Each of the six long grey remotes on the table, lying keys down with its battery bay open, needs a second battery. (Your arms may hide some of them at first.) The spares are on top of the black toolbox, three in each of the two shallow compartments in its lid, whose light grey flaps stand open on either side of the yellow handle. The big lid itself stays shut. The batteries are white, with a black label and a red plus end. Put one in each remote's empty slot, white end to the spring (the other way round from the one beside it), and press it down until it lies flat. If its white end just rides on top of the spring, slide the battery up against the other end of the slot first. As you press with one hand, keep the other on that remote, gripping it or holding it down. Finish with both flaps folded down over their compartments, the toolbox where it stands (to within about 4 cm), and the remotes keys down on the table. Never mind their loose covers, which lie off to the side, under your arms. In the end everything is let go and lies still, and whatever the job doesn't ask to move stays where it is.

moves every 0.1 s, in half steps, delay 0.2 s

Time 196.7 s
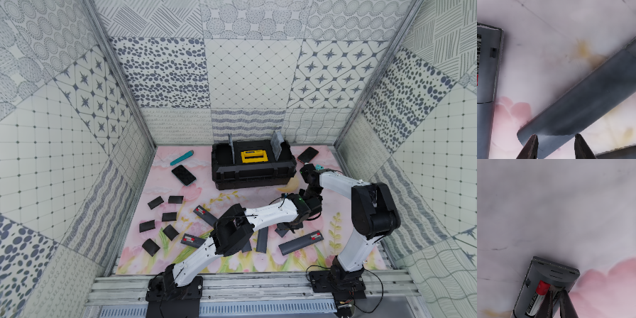C549 R581715358501600501591500458005 L554713336501598517600498504030

R491572471489500506500 L494514497
R491572471489500506500 L495512496
R487544480488500507500 L495510496
R485524485487500505500 L495510496
R485510485485500506500 L495510496
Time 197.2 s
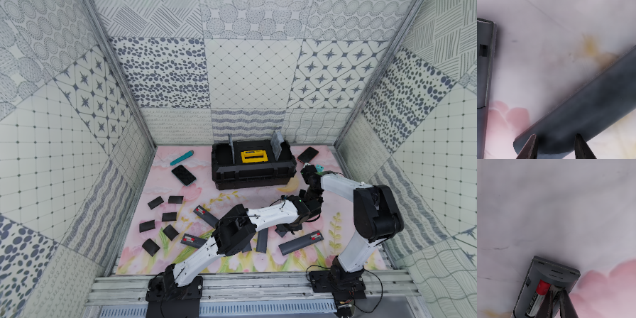C549 R581715358500600504591502458005 L554714335501599517600499504030

R485512485487500505500 L495510496
R488500486489500506500 L495510496
R489490488489500506500 L496510497
R488482491492500507500 L496510497
R491478491492500507500 L495510496
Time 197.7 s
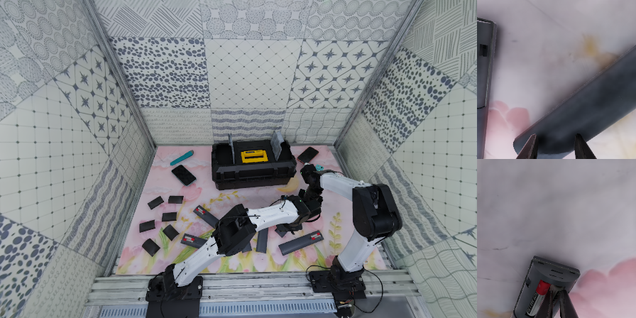C549 R581715357500600500591500458005 L554714335500599517600499504030

R494474497496500505500 L495510496
R495470503 L496510497
R496468505 L496510497
R497466506 L495510496
R497470504 L495510496
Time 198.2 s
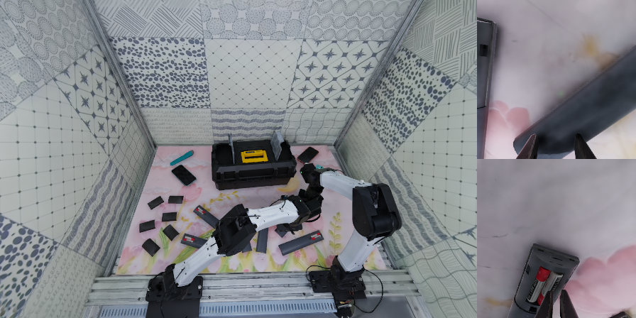C549 R580713356499600496591499458005 L554714335500599517600499504030

R497474504 L495510496
R497478504 L496510497
R497478506505500504500 L496510497
R496478509505500504500 L496510497
R496480509505500504500 L495510496
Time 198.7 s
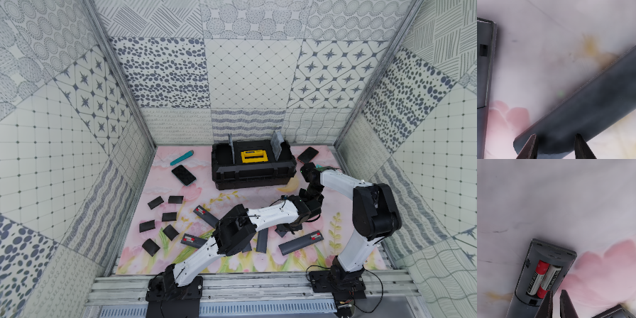C549 R581711355500600495591498458005 L554714335500599517600499504030

R498484508 L495510496
R501494502 L495510496
L496510497
L496510497
L495510496
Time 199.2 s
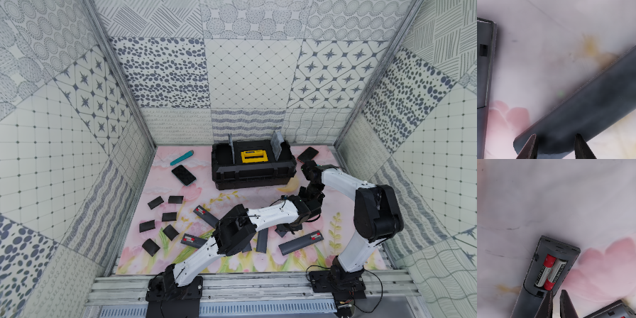C549 R580709356498600497591501458005 L554714335500599517600499504030

L496492497
L496472500
L491440496499498503500
L486410492501496502500
L455404472509478500500
L424410453516458500500
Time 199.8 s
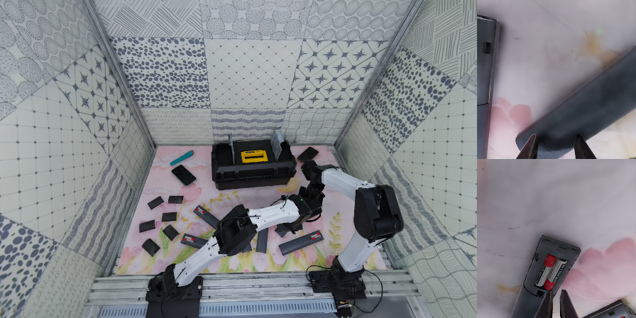C549 R580709356498600497591501458005 L553712335497599515600502504030

L396424436523444501500
L404422438535438492500
R478480494500502500500 L421442452538440486500
R456456490502504499500 L433466466540442485500
R421446482503508501500 L460484485532454484500
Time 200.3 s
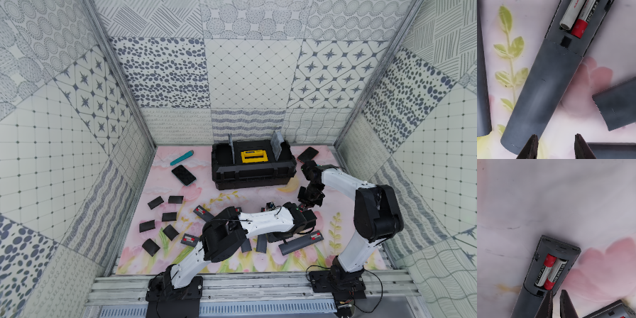C549 R579708356498600497591501458005 L532707320483597520593509535030

R391442480504512503500 L477490496528464485500
R378458474503516501500 L498486508523478483500
R378472469498520501500 L504482511518486483500
R378492469498524501500 L509474513516494484500
R379508471497526499500 L510472510513498486500
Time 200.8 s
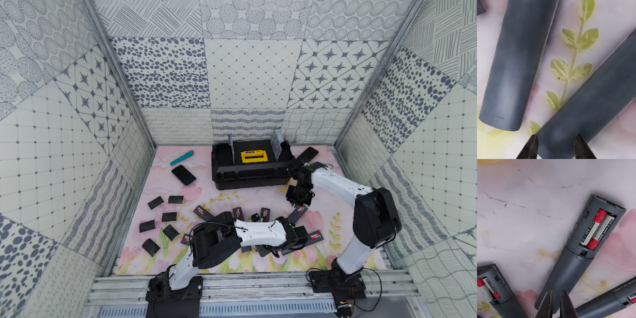C549 R559700352496600500591504459005 L526713317479595525585505552030

R387528473496526497500 L510466510511500487500
R393536479496524497500 L508466510510500490500
R417538491499522498500 L507466508510500490500
R436538499503520501500 L505466509509500491500
R456538504503518501500 L504464507509502491500
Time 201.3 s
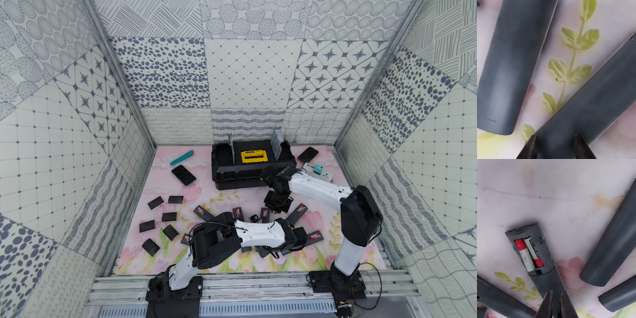C549 R538702345497600498588502452005 L526714317481595526585502553030

R468536504503514501500 L504464507509502491500
R476536502502510499500 L504466507508502493500
R482534501501508497500 L506472506506502494500
R489530497498506496500 L504484503
R495528496497504495500 L501494502
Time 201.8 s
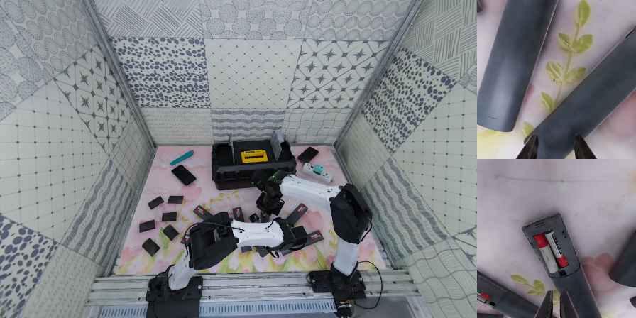C549 R532706346494600501584505446005 L527710318484594529585497553030

R497524495497504495500
R497524495497502495500
R499522494497502495500
R499522494497502495500
R499520494
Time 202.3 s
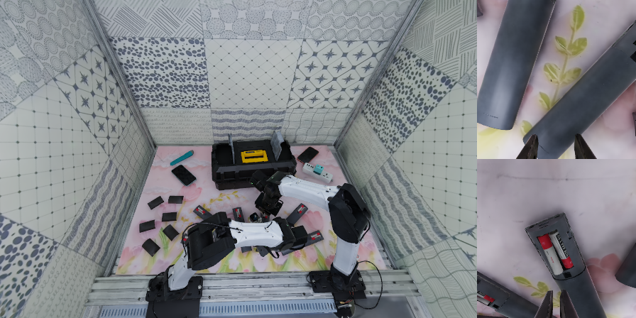C549 R531707346495600501583505445005 L527710318485594530585497553030

R500512496
R502504499
hold
hold
hold
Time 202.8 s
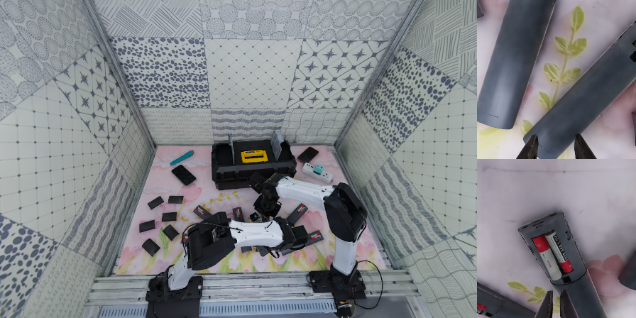C549 R531709345496600499583503444005 L527709318485594530585497553030

R503506505504500498500 L498512501502500504500
R503510510504500495500 L497522504503500505500
R500518509 L497532504502500508500
R499522507500500496500 L498542501500500509500
R497524504 L499546498499500510500
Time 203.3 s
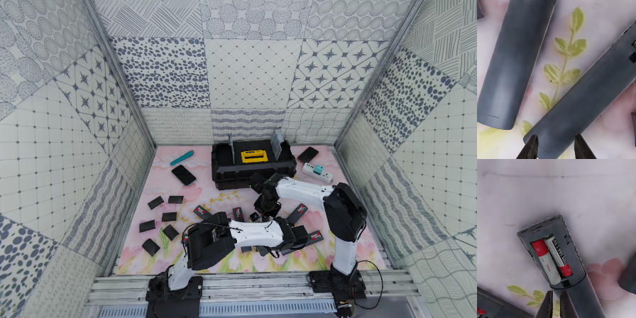C549 R531711346498600501583502444005 L527709318484594531585497553030

R498526501496498497500 L501546497498500508500
R500518512503498496500 L504534498
R502520517506500494500 L504526500
R503518519508500493500 L504524500
R504520523510500492500 L502524499
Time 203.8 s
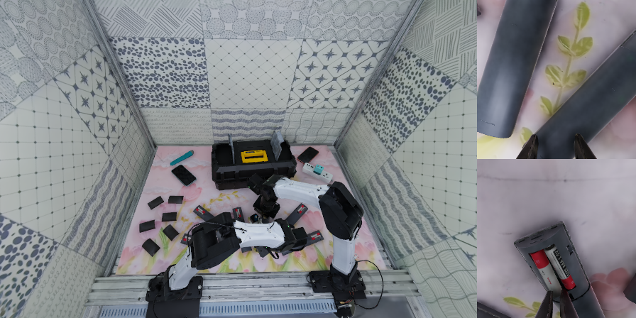C549 R531713346499600500583501444005 L526713318481594530585500553030

R508540518508500493500 L502524499
R512560514509500495500 L502524499
R516576512507500496500 L501522497
R518586504504500495500 L500514500
R519586506502500492500 L499514498
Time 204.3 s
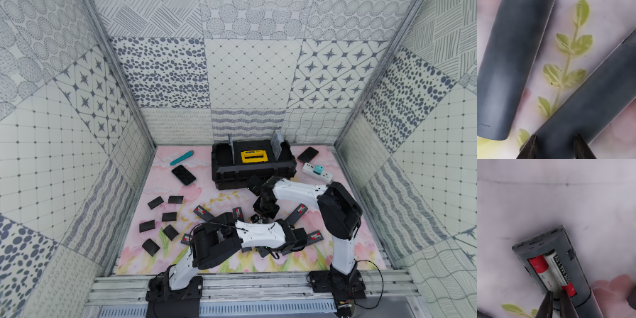C549 R531715347499600504583503445005 L527714318481593530585500553030

R520588507500500491500 L499512498
R511556517500500491500 L499512498
R507534521500500491500 L499512498
R505520522499500489500 L498512496
R504520520500500491500 L498512496
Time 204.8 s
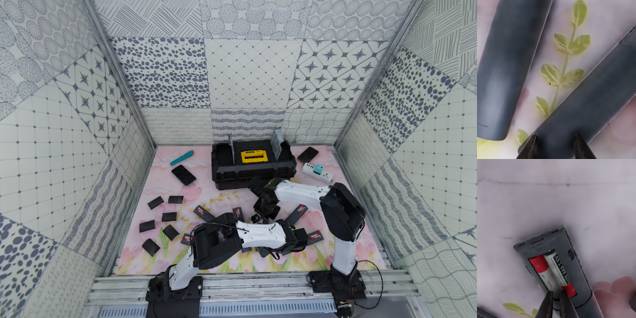C549 R531715347498600504583504445005 L527714318481593531585500552030

R502506515503500494500 L496512497
R500496512504500495500 L496512497
R499488510504500495500 L496512497
R499482510504500495500 L496512497
R497476506 L496512497
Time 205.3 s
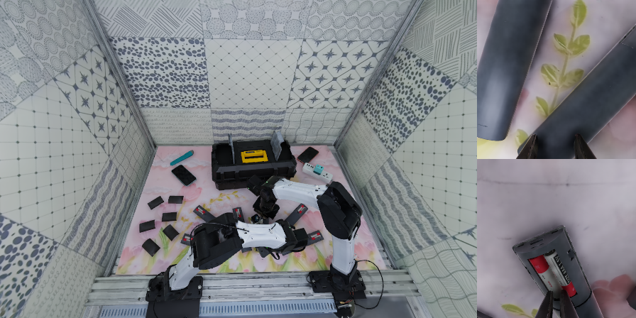C549 R531715347501600503583501445005 L527714318481593531585500552030

R495474503 L498512496
R495472498 L496512497
R495468498 L496512497
R492466498 L498512496
R494468501 L496512497
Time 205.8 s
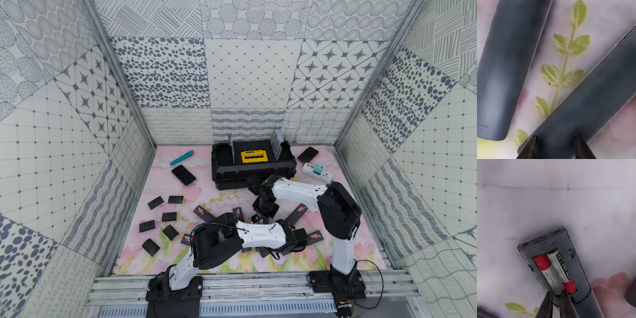C549 R531713347503600504583500445005 L527714318481593531585500552030

R495470503 L496512497
R496474505 L496512497
R494474506 L496512497
R494474506 L498512496
R494474506 L496512497
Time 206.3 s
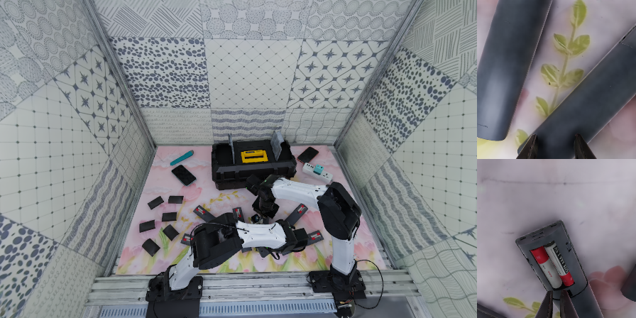C549 R531712346504600503583498445005 L527714318481593531585500552030

R494476506505500504500 L496512497
R496480505 L496512497
R496486502 L498512496
R498494501 L496512497
L496512497
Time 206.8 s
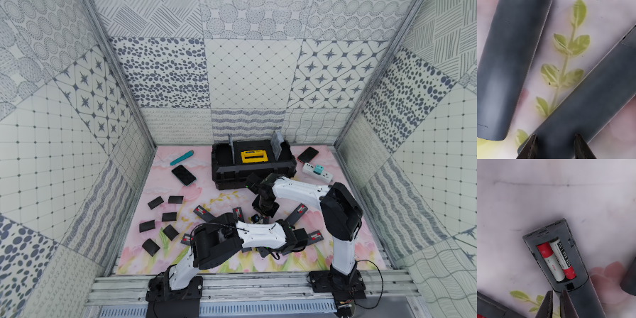C549 R530709347502600505583501444005 L527714318481593531585500552030

L496512497
L498512496
R505462513508488498500 L496512497
R507424526516476496500 L496512497
R513384548527454492500 L496512497
R519364563539438488500 L498512496
R530366570543426483500 L496488500
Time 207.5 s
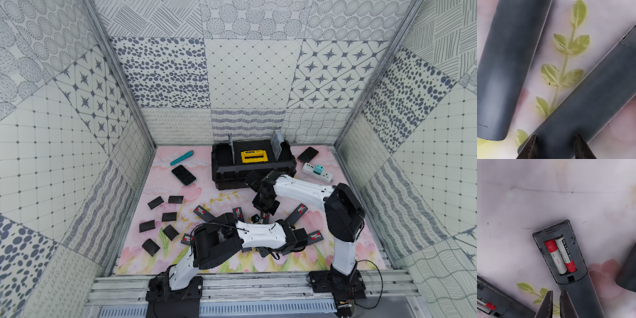C549 R530700350501599512587504451005 L527714318481593531585500552030

R538374573545422478500 L494464501
R539382583546420479500 L491428509498502501500
R537382596549418482500 L487394518501506502500
R534388611551418488500 L475370546506520503478
R524388622553416496500 L460354572512530505478
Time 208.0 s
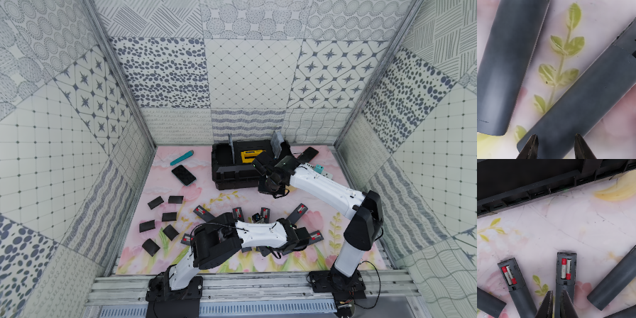C549 R535674362496592538600506496005 L529710319481593531586500552030

R502408640547426502500 L448344597517538506490
R482426649541432505500 L447342607521544509500
R454458660530450504500 L450350608524550510500
R439500664517464502500 L451356607524552510500
R474526640505476502500 L452362611524552510500
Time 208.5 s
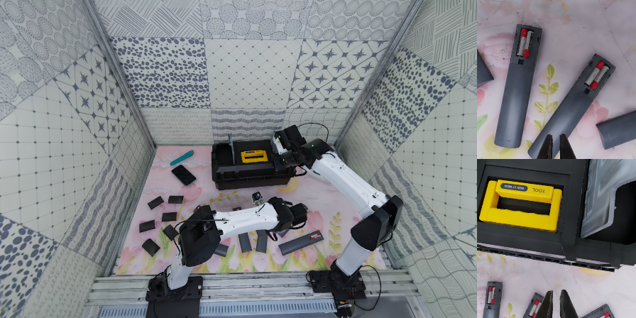C549 R541654387479579557595501533005 L524688335487590541594498534005

R520534607500482500500 L456364618526552506500
R573528567498488501500 L458372626527554503500
R600516550501492502500 L459378628528554501500
R594532535502490504500 L464386634528554496500
R587540525503488505500 L471392635528554493500
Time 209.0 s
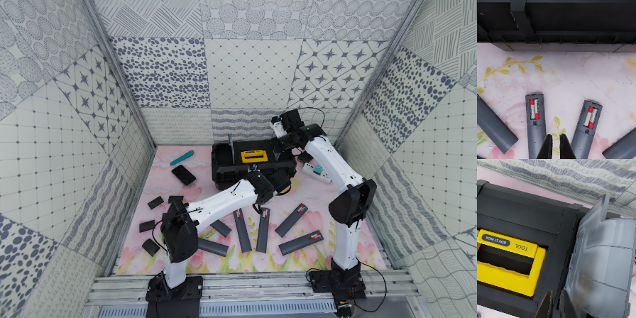C549 R547658407477579557593500538005 L514671358493585552600503508005

R555540522508486507500 L485406638525548491500
R530538525513488507500 L497416643524542489500
R506532524514488508500 L512442651519532489500
R493526524514488508500 L519476650512526493500
R491512525516490509500 L484490612507520496500
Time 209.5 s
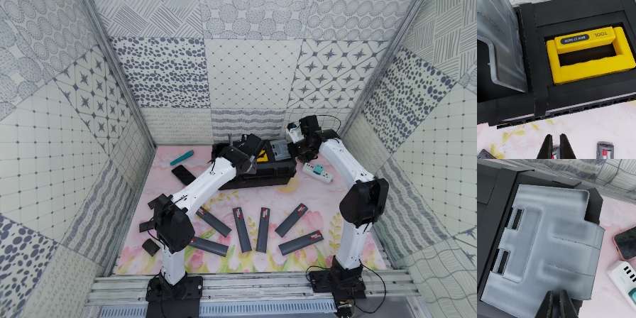C549 R562670407478583552592500539005 L507658386506579561599501488005

R492504523516492509500 L444484572505514497500
R492504518513494507500 L407474526504510495500
R494508517508494507500 L395466508506508494500
R495508516507494508500 L398472492506508494500
R497508515506496506500 L405464493511508491500
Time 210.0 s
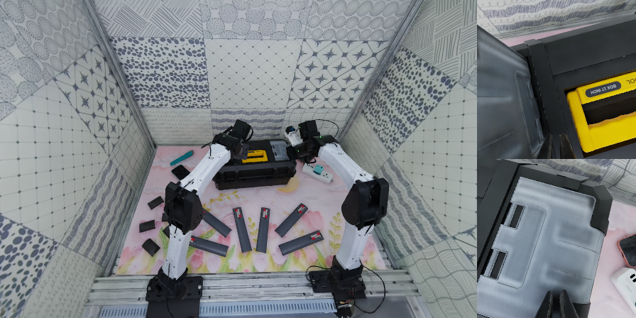C549 R561673408476580555591500541005 L493668401506584555599503483005

R495508512506494506500 L432476496513508491500
R497508511505496504500 L462490501515510490500
R497508511505496504500 L489490506518510490500
R497508511503496505500 L500486509518508490500
R498508508502496504500 L501492506514506492500
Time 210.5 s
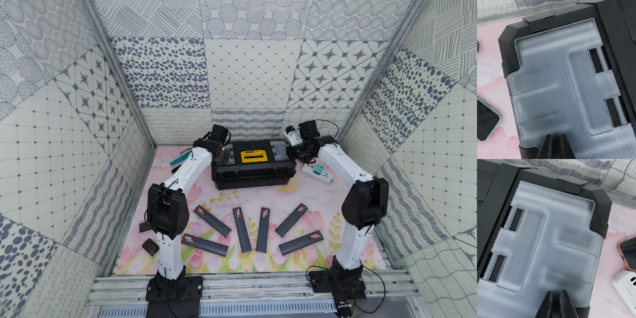C549 R561673408475579556591500541005 L481672399507584554598503483005

R500508504 L499498503510506492500
R500508504 L496502497506504494500
R501508502 L497504495502504495500
R500508500 L495504491
R500508500 L494504489
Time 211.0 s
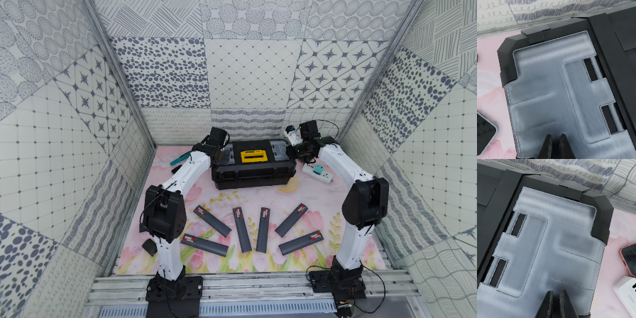C549 R560673409472578557590501543005 L482672401510580559598502482005

R500508500 L494504489
R500508500 L493504488
R500506500 L493504488
R500508500 L493504488
R500506500 L493504488
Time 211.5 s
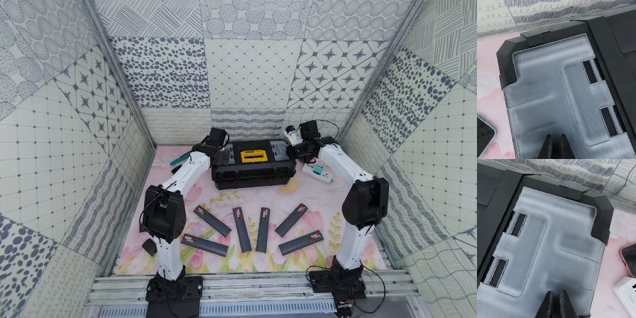C549 R560673409472578557590501543005 L482672401511579560598501481005

R500506500 L494504489
R500506500 L494504489
R500506500 L494504489
R500506500 L495504491
R500506500 L496502493
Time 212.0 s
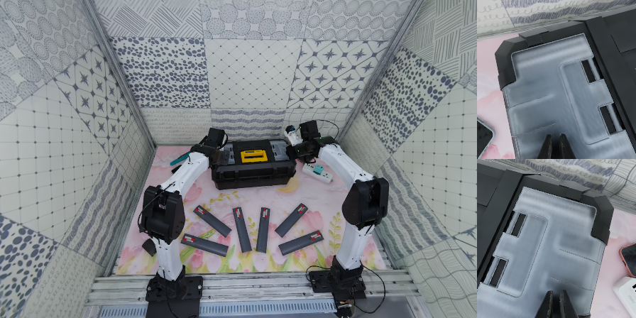C549 R560673409472578557590501543005 L481672400513579560598499480005

R500506500 L498502496
R501506502
R503506501
R503506501
R502506499
R502506499
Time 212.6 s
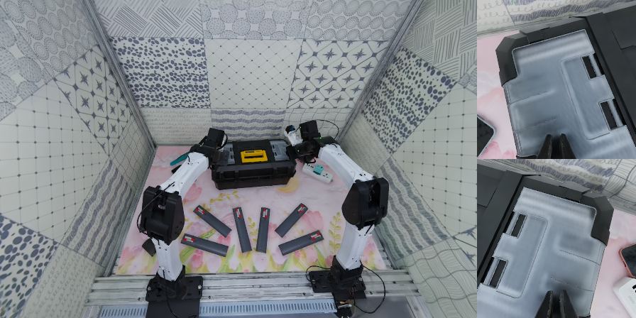C549 R560673410472577557590501543005 L481672400513580559598500480005

R501506497
R502504499
R503476480498500501540 L503474480498500501540
R507448462498500501540 L505446463498500501540
R507434442498500501521 L508432448501500502522
R506422424 L512420448506498499500
R507414421 L520412457516500496500
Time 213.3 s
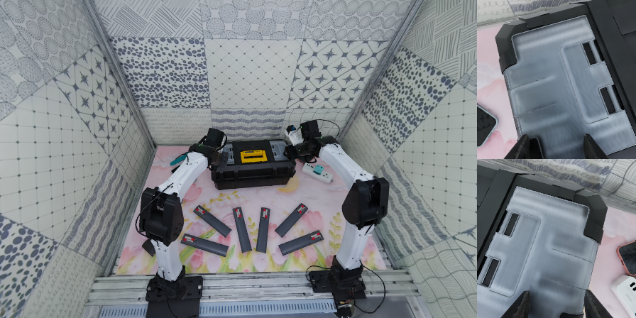C549 R562672407474580554591502542044 L479672392510585551598501479045

R503410427511498503500 L521410468523498492500
R499416444514498504500 L518420483525496491500
R495426455514498504500 L518428495525496491500
R493438472514498504500 L518438513525496491500
R492444482514498504500 L519444522525496491500
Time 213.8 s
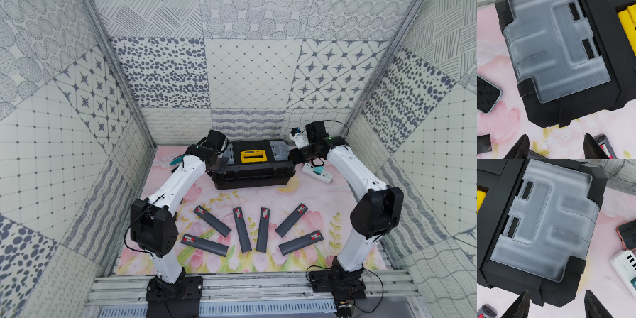C549 R564666397475582552591502542044 L480666382509587549598502478045

R491446487515498506500 L518444529526496490500
R491444489516500505500 L519442531528498489500
R490444490516498505500 L520442532528498489500
R490442490516498505500 L520442532528498489500
R492444493516498505500 L520442532528498489500
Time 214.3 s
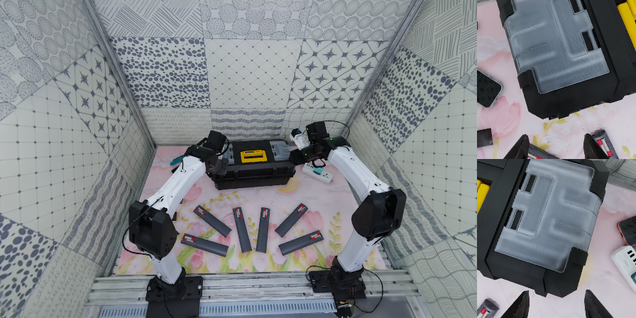C549 R564667395475582551591502542044 L480666380508587548598503479045

R496456497514500504500 L517450532524498489500
R496476502509500504500 L511462528518498492500
R497494506 L509476525512500493500
R497504506 L506482519509500495500
R497506504 L504488511505500497500
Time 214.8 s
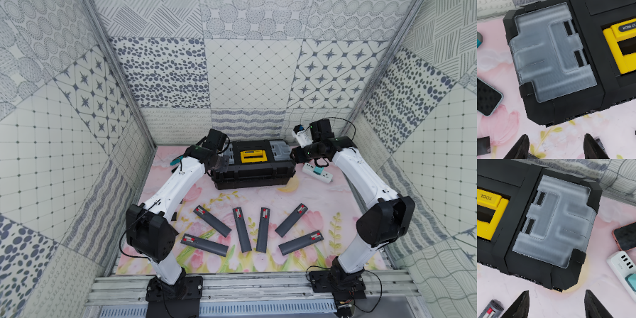C549 R563659394473578557591501542044 L482660383511582556598501480045

R499506503 L503496505
R498506501
R498504501 L500506500
R498504501 L500506500
R498504501 L500506500
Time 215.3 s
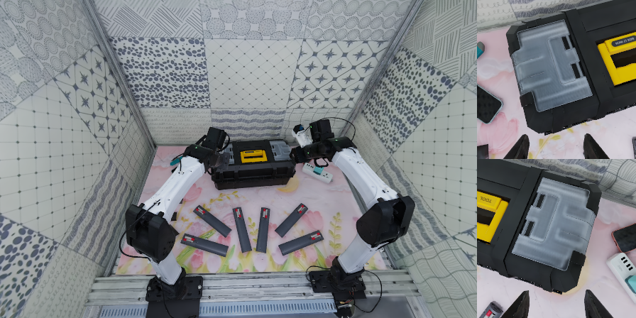C549 R563659394472577557590501543044 L483658384512580559598500480045

R500504500 L499508498
R500504500 L499508498
R500504500 L499508498
R500504500 L501508497
R501504502 L501508497
R501504502 L499508498
R501504502 L499508498
R501504502 L502508499
R500504500 L502508499
L499506498
L499506498
L499506498
L500506500
L500504500
hold
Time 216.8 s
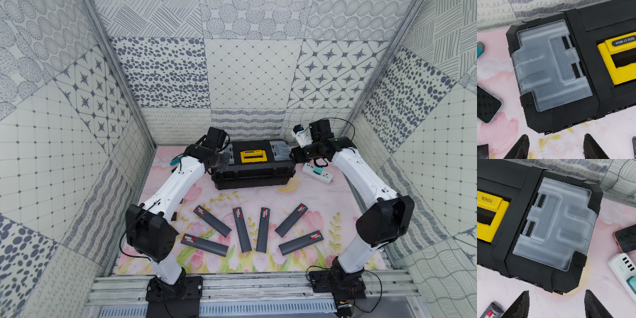C549 R563659394472578557590501543044 L482658384512580559598500480045

hold
hold
hold
hold
hold
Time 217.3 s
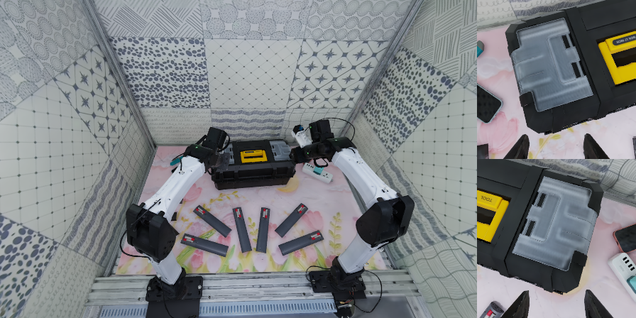C549 R563659394472578557590501543044 L483659384512580558598500480045

done
